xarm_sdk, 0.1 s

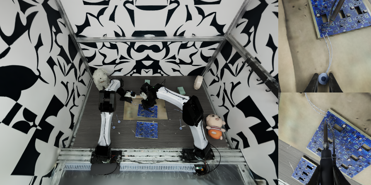R 327 29 88, 1 24 -97, 43 -88 -22, 23. L 433 154 22, -24 -58 -78, -92 39 -1, 17. Camera -131 93 900, 60 -2 -80, -3 -100 0
right.set_servo_cartesian([326.7, 29.5, 88.0, -167.4, -6.5, 24.5])
right.set_gripper_position(212)
left.set_servo_cartesian([432.8, 153.8, 22.3, -179.6, -38.7, -113.2])
left.set_gripper_position(155)

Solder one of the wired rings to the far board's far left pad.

right.set_servo_cartesian([330.4, 32.3, 81.4, -167.2, -7.6, 24.5])
right.set_gripper_position(0)
left.set_servo_cartesian([432.0, 153.8, 20.5, -179.6, -38.6, -113.2])
left.set_gripper_position(122)
